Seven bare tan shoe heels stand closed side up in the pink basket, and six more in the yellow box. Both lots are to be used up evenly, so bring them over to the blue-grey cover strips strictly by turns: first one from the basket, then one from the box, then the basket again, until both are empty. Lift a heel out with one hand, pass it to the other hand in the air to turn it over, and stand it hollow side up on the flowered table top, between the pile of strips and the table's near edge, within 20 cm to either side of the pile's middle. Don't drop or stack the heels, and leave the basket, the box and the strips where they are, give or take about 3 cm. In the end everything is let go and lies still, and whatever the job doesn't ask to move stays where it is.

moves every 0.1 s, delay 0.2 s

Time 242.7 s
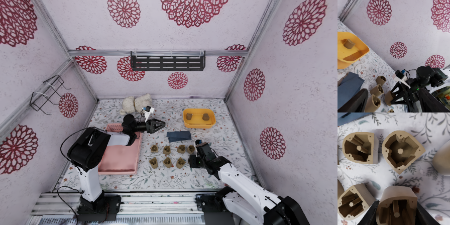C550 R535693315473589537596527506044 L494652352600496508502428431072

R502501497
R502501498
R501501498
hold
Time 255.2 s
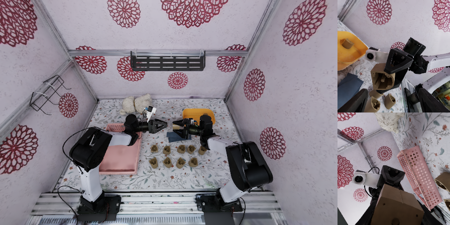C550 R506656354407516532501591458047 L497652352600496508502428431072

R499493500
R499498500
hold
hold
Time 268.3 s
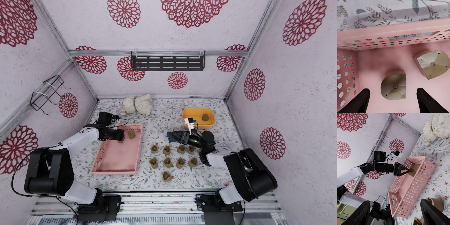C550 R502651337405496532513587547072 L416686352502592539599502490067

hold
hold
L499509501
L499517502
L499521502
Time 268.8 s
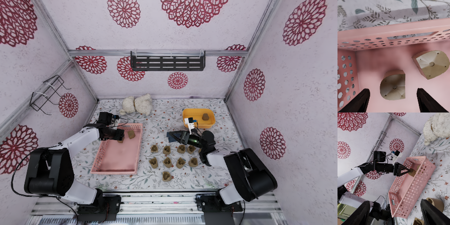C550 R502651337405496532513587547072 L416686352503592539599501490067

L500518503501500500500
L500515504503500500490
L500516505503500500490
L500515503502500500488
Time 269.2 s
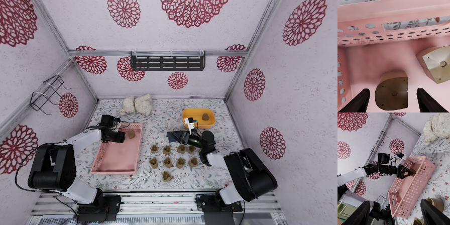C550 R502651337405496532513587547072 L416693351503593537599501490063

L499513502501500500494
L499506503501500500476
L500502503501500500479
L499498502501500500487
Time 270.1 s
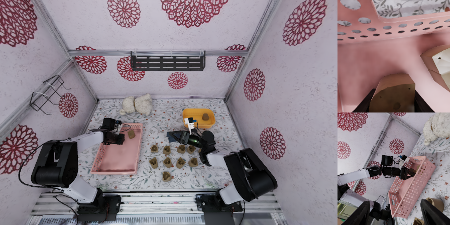C550 R502651337405496532513587547072 L416697351503593537599501489044

L500459501508500499490
L503458495499498494490
L507455493492496489490
L514453493486493485490
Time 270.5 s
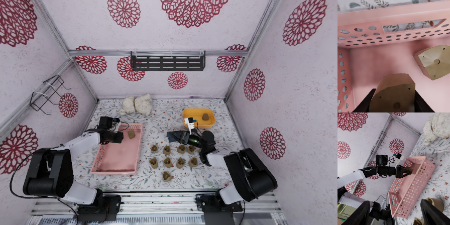C550 R502651337405496532513587547072 L417688350504591542599500489044

L520455489482491482490
L518472485483492486490
L521478481481491485490
L525477479479490484490
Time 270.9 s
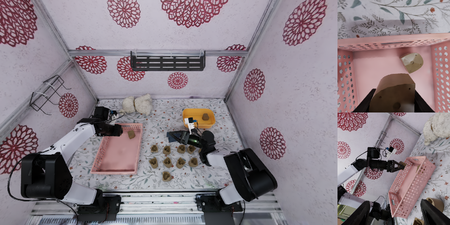C550 R502651337405496532513587547072 L421673353515592535599486494044

L532469485479488481490
L538466488481488480490
L541470486480487479490
L543474484479487479490
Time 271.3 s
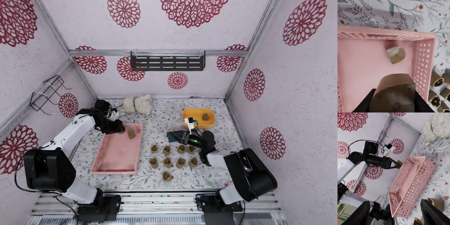C550 R502651337405496532513587547072 L428665351528593522595470506044

L545476485478487479490
L546476486479487479490
L546478487480487478490
L546479488480487478490
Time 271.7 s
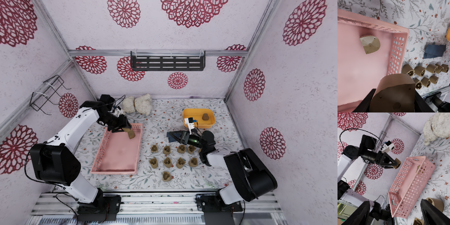C550 R502651337405496532513587547072 L441659349544589511586454522044

L547483489479487478490
L548486491479488478490
L548482491481488477490
L548477492482488477490
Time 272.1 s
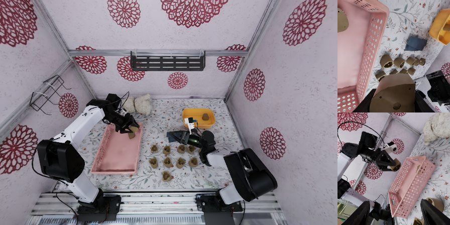C550 R502651337405496532513587547072 L455657346560580501573444540043

L548479492482488477490
L548480491481488477490
R498496503501500500500 L546483490480488477490
R496492505502500501500 L543480491482488478490
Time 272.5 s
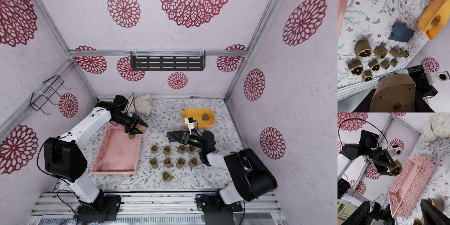C550 R502651337405496532513587547072 L469655344575566496556440557043

R496492506 L532477495488491482490
R495492506 L527475497491492485490
R495494504 L524476497492494486490
R495494504 L522480494492495488490
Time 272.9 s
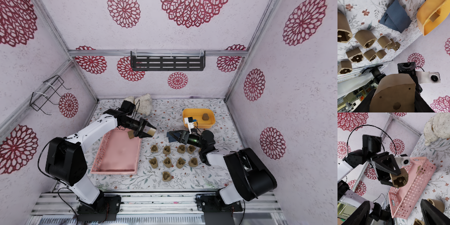C550 R502650338405496532512587548072 L480655342585553494540443571043

R495495504 L520482493493496489490
R496495505 L516482495495497491490
R496497504 L512482497496497492490
R496498504 L511483499495496492490
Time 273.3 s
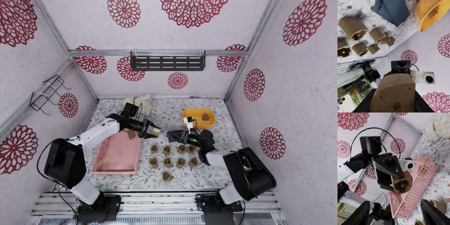C550 R501650338405496531512587548072 L485656340589546494532446578043

R496500504500502500500 L511485498494496492490
R496500503 L511487497493496492490
R496500503500502500500 L511486497494497493490
R497500503 L508484498497498494490
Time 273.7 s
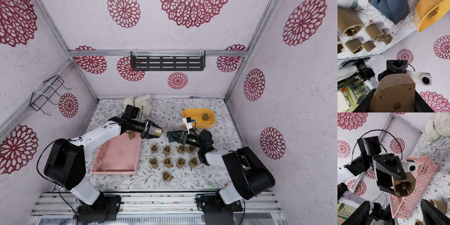C550 R500651337405496531512587547072 L488656341591541496526451583043

R498500503 L506482498499499495490
R499499504 L503483498500500495490
R499499504 L502485496500501496490
R499499503 L502486496501501497490
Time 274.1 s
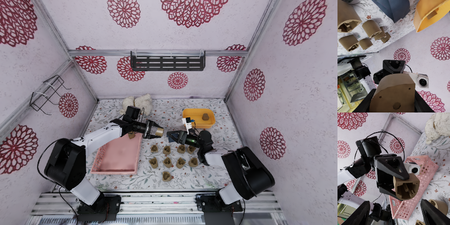C550 R499651337405496531512587547072 L490656341592539497523453585043

R499499503 L502486496501501497490
R499499503 L502487496
R500499503 L501491497
R500499502 L500496498
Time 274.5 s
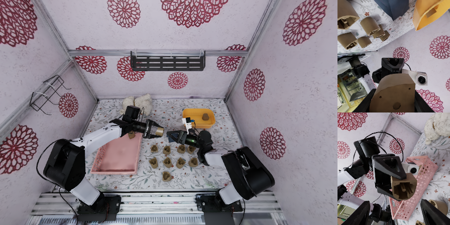C550 R499651338405497532512588547072 L490653341593537497522452585043

R500498501
R500498501
hold
hold
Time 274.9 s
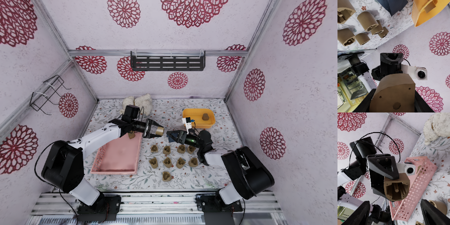C550 R499651338405497532513588546072 L490652340593536496522451584043

hold
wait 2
R493502505
R486504510500502500500
R475505512499502500500
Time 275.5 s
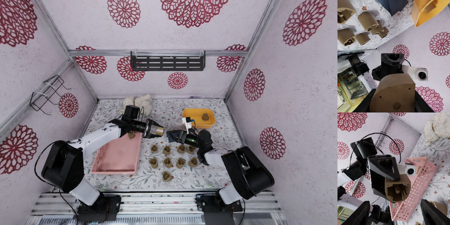C550 R499651339405497532513587547072 L490652340593536496522451585043

R470505511499501499500
R476501508
R484499505501501500500
R493500503500501500460
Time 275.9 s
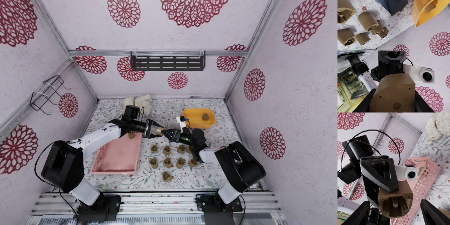C550 R489652341405497531513588547072 L490652340593536496522451585043

R497501502500501500460
R499501502500501500477
R500499501501500501486
R500499501501500501486
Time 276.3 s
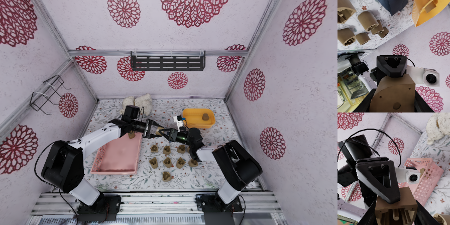C550 R488652342405497532513588547045 L490652340593536496522451585043

R500499501501500501486
R500499501 L498497503500499500529
L496493506500499500529
R508507495496500497490 L490492505499499500520
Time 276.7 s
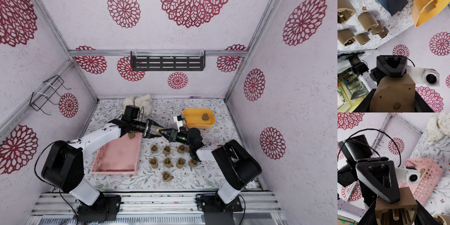C550 R487653342405497532513587547045 L490652340593536496522451584051

R517513490491499494490 L484490505499499500500
R527516484489499489490 L483490513502499499500
R535515481488499485490 L485490518506500498500
R536512480489499481490 L503493519512500498500
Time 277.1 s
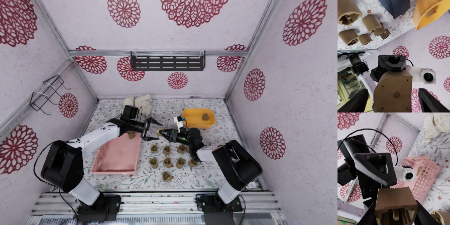C550 R490655341406503533517589542045 L486653341593538497521456587071

R535514480487499478490 L518501517515499498500
R536524478484500474490 L527500517520496497500
R537530477482500473490 L530497517524494496500
R539534473481500472490 L529500521526491495500
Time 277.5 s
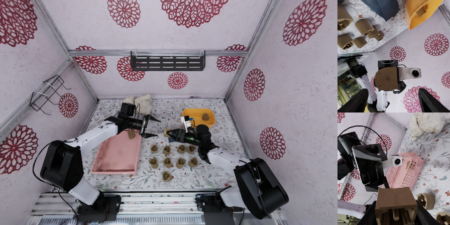C550 R502653339409521536534586537045 L488651345593536502520445581071

R540537470480500471490 L528499525528490494500
R541536467480500471490 L528497525529490493500
R541532466480500471490 L529496525529490493500
R542531464480500472490 L528498522527491493500
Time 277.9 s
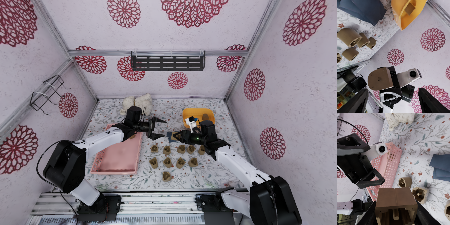C550 R514660335421552533560576523045 L498653347594531515514426566071

R543531464480500473490 L528500520526492494500
R543529464481499473490 L527500519527492494500
R543526465482499473490 L527500518528492495500
R541523468482499473490 L519493514526493494500
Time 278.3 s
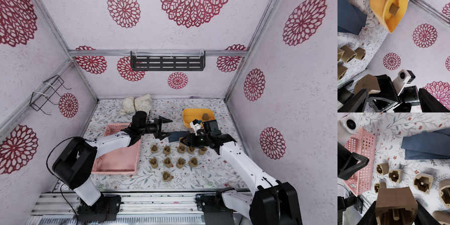C550 R524666330436572527577562514045 L506655350594524524509415552071

R541521469483500473490 L511485510524494494500
R542520470483501473490 L504484509519495495500
R542519470484501474490 L502487509514496496500
R541519471484501474490 L501492508510497497500
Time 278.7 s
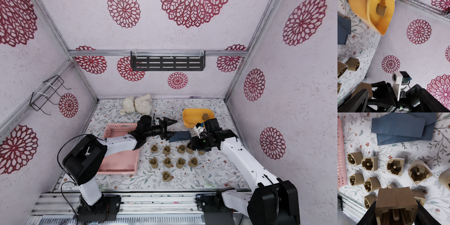C550 R535672325458589518591541508045 L511654351594516530505407536071

R539518471484500474490 L500495507507497498500
R538521470483500475490 L500498506506498499500
R537522468483501475490 L500500506505498499500
R534524471485501479490 L500500505504498499500
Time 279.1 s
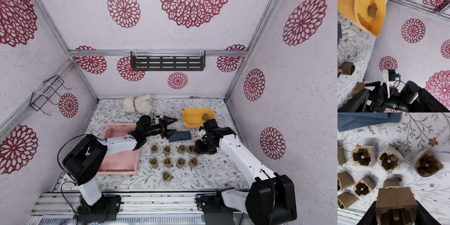C550 R545678321482598508598518504045 L511652352594513532502405531071

R529526473486501482490 L501502504
R521521475488502488490 L500501502
R513520479489501492490
R507518483491501496490
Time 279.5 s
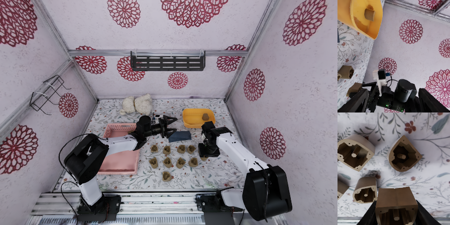C550 R553685318500600498600500502045 L511652353594511534501404528071

R504519483490501497490
R503518483490501498490
R502515484491501499490
R502512483492501499490
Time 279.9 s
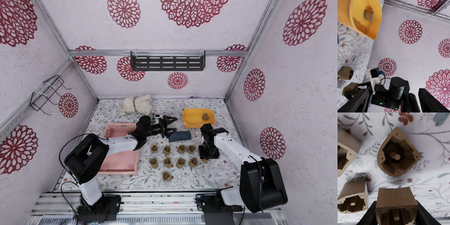C550 R554690317503600494600497502045 L511652353593511534501404527071

R501510484492501499490
R501510485492501499490
R501510487491501499490
R501509487492501499490
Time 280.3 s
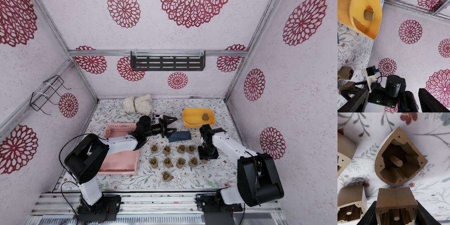C550 R554692318503600492600497503045 L511652353593511534501404527071

R501505487493501499490
R501501487494502499490
R502500486495502499490
R502500486495501499490
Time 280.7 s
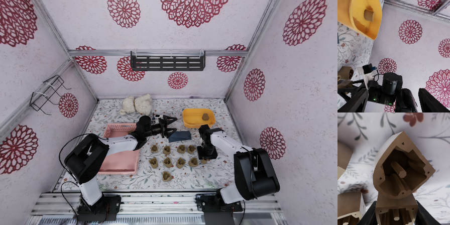C550 R554695318504599491600496503045 L511652353593511534501404527071

R502500486494501499490
R502500486494501500490
R502500487495501500490
R501500490496501500490
R500500492
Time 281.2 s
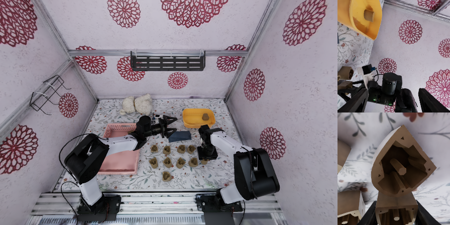C550 R554695317504599488600496502045 L511652353593511534501404527071

R500500495
R499500498
hold
hold
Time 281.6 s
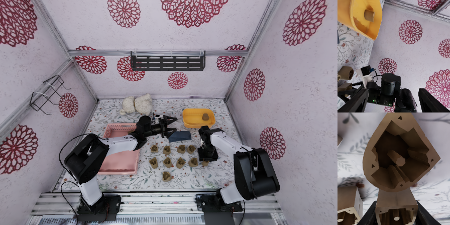C550 R555695315505599485600495502045 L511652353593511534501404528071

hold
R500504499500500500507
R500509497
R500504500501500500515
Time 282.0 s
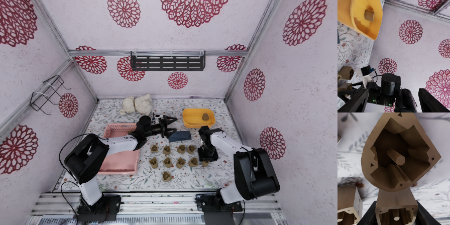C550 R555695314505599485600495502045 L511652353593511534501404528071

R499497506503500501515
R498491509504500501510
R498488509505500501500
R500479509507500501500
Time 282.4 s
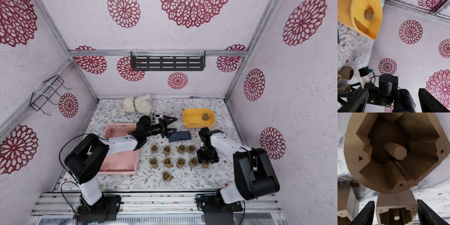C550 R555696313505598483600495502059 L511652353593511534501404528071

R502472509508501502500
R502464510510501502500
R502460511511501502500
R505463520509504499507
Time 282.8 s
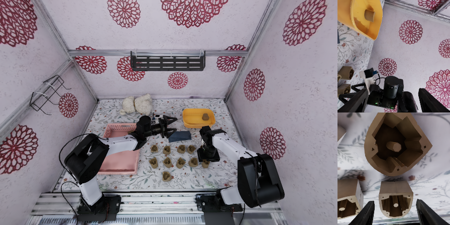C550 R555689314504599491600496501059 L511652353593511534501404528071

R507468529507507497507
R509476539507511496500
R511482543508513495500
R511489534507511495500
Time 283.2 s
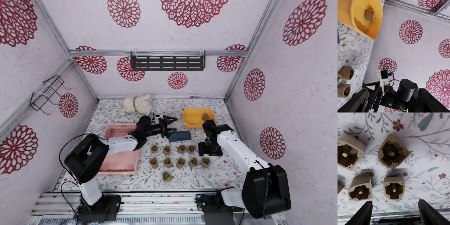C550 R555678322502600500600498496065 L511652353593511534501404528071

R512489537508512495500
R513488542509514495500
R515488550509516494500
R516488553510517493500
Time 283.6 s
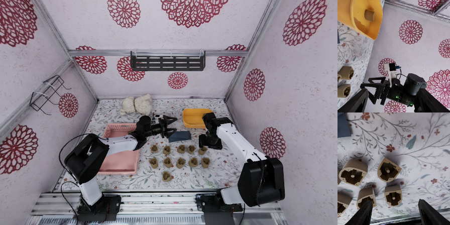C550 R557675331506600504599495484065 L511652353593511534501404528071

R516490553510517493500
R517490553511518493500
R518491552511518493500
R519492551510518493500
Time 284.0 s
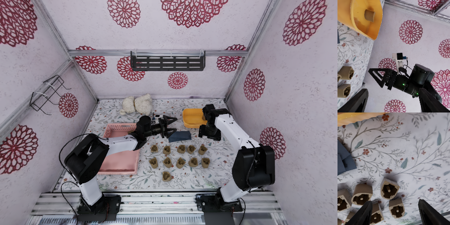C550 R559672345511599510595493469065 L511652353593511534501404528071

R519494552510518492500
R519495552510518492500
R519497551510518492500
R520497550510518492500
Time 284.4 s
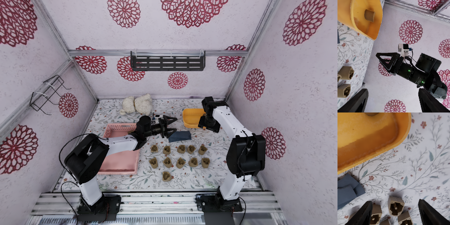C550 R562671362518597516587492452065 L511652353593511534501404528071

R521499549509518492500
R521500548509518492500
R521503548509519492500
R521506547509519492500
